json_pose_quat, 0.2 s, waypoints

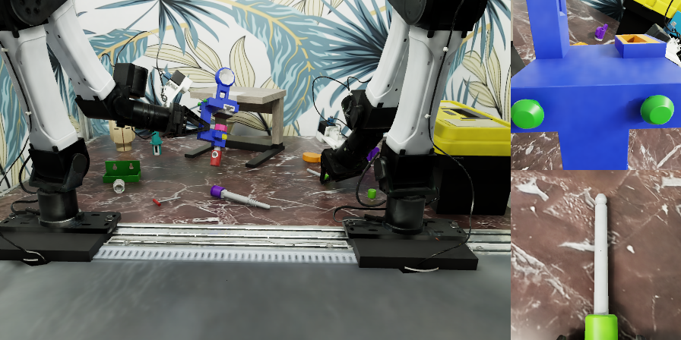R 278 -217 14, 57 31 -76, 48 -88 0, 39. L 273 87 138, 41 -87 -27, -81 -48 33, 26. Camera -658 -73 354, 95 4 -32, 4 -100 0
{"right": {"position": [0.278, -0.217, 0.014], "rotation": [0.087, -0.911, -0.230, -0.332], "gripper": 0.039}, "left": {"position": [0.273, 0.087, 0.138], "rotation": [0.408, 0.739, -0.303, 0.443], "gripper": 0.026}}

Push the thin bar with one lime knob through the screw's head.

{"right": {"position": [0.288, -0.212, 0.016], "rotation": [0.082, -0.906, -0.226, -0.349]}, "left": {"position": [0.273, 0.088, 0.137], "rotation": [0.409, 0.741, -0.298, 0.442], "gripper": 0.000}}
